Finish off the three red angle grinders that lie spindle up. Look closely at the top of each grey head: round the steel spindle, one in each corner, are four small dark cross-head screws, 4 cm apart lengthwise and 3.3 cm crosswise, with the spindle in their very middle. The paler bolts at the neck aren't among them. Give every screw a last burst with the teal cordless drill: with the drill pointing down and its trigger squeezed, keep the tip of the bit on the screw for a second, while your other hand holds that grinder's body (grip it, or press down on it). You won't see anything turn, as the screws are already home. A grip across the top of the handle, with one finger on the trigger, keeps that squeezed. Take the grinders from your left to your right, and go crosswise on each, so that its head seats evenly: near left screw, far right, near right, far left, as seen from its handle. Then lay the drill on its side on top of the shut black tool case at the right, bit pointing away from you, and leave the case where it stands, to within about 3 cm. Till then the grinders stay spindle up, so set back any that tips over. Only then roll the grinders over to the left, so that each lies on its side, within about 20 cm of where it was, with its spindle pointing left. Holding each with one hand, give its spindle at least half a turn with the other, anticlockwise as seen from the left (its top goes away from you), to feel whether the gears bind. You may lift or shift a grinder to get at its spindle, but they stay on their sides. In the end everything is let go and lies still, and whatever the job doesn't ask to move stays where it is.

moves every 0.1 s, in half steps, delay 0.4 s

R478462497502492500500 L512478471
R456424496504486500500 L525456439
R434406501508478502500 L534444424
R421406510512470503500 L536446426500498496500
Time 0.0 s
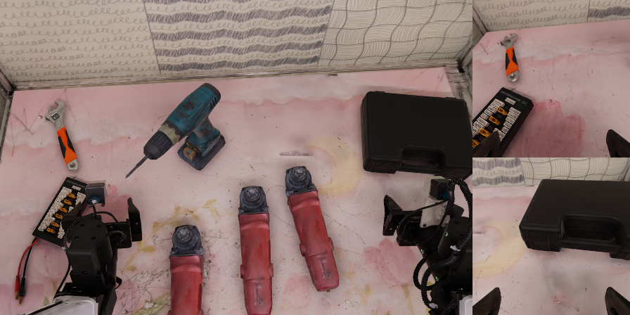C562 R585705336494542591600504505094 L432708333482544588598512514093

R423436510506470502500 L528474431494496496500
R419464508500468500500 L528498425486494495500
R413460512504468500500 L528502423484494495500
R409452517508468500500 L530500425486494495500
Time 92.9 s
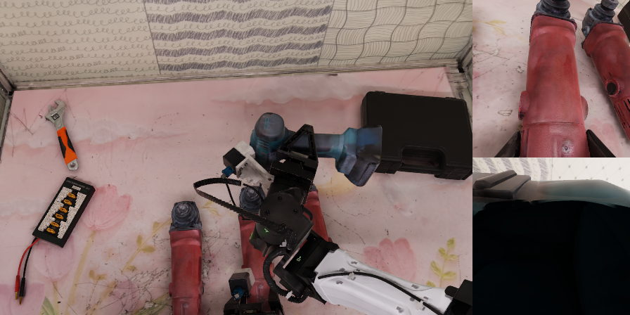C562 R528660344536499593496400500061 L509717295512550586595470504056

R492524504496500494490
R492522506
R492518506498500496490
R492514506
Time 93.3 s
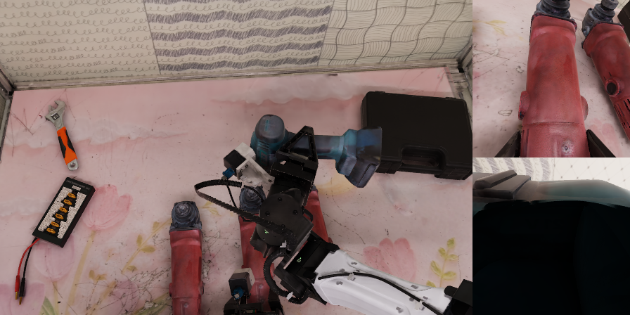C562 R528661344536499593495400501061 L509717295512550586595470504056

R492510506498500498490
R492506506500500498490
R492506506
R492506506
R492506506
R492506506
R492506506
R492506506
R492504504
R494498504
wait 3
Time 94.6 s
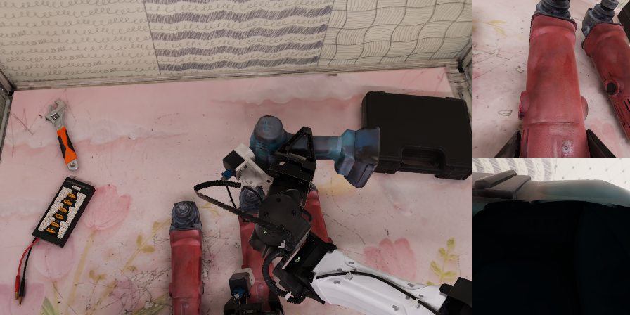C562 R528662345536499593494400501061 L509717295512550586595470504056

hold
R514484497504502506490
R528466493506504508490
R534454492507504512490
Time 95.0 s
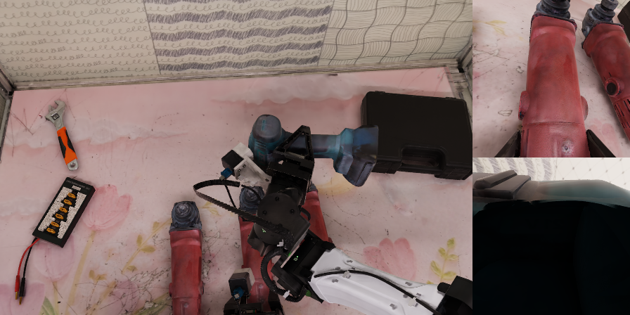C562 R527662345536499593493400502061 L509717295512550586595470504056

R541440490511504515490
R543432486511504515490
R545424484513506515490
R537432484511504513490
R529446483508502508490
R517460483506500506490
R509466482
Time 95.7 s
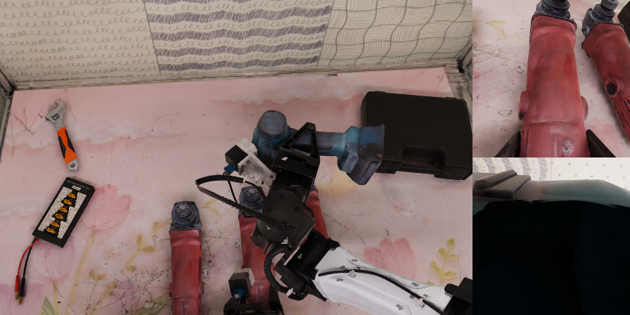C562 R530659345537498593497400499061 L509717295512550586595470504056

R499470482504498502490
R493472482502496502490
R491478484
R487484485500496500490
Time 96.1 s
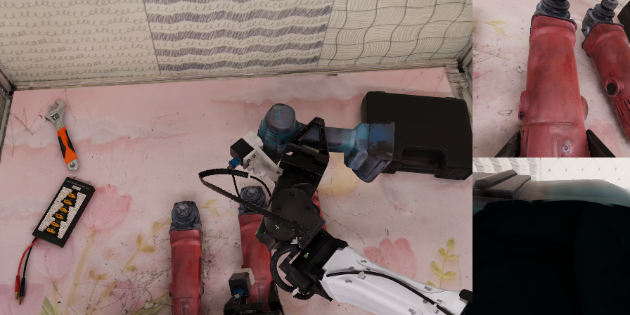C562 R531654345538497593501400496061 L509717295512550586595470504056

R491490489
R496496494498498498490
R498502498
R498510500496500494490
R498510500496500494490
R498514502496500494490
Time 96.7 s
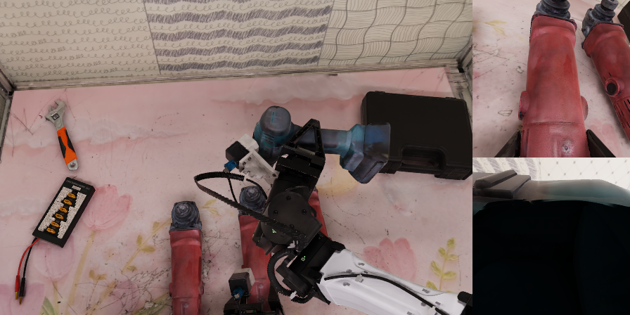C562 R529654344536497593501400496061 L509717295512550586595470504056

R500514502496502494490
R502510502496502494490
R502508500496502494490
R504504500496502494490
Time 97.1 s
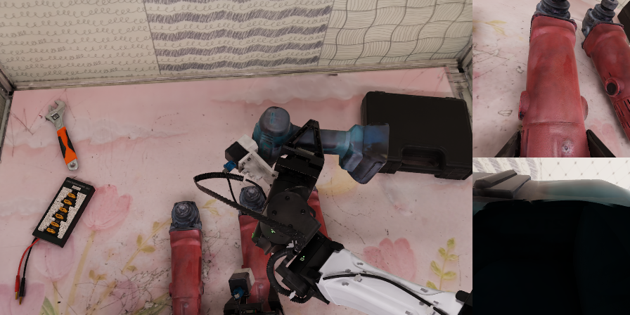C562 R529655344536497593501400496061 L509717295512550586595470504056

hold
hold
hold
hold
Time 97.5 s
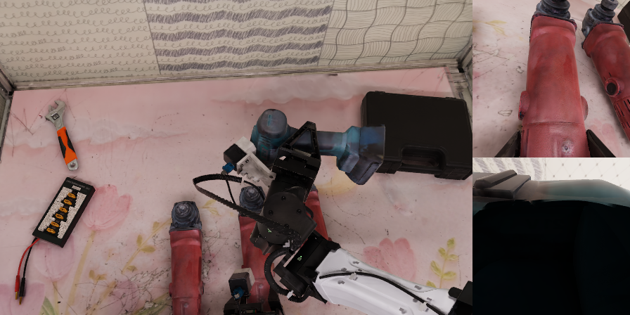C562 R528657344536497593500400497061 L509717295512550586595470504056

hold
hold
hold
hold
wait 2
